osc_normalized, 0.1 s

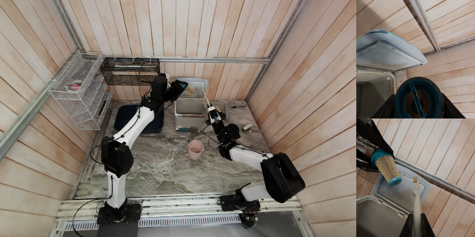R 410 -178 310, 93 23 28, 9 -90 42, 9. L 516 -45 355, 65 -74 -18, -19 -39 90, 56. Camera -92 52 865, 61 -8 -79, -9 -100 3

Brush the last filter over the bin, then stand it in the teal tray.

[0.009, -0.012, -0.043, 0.224, 0.064, 0.073, 1.00, -0.009, -0.012, -0.027, -0.095, 0.142, -0.007, 0.66]
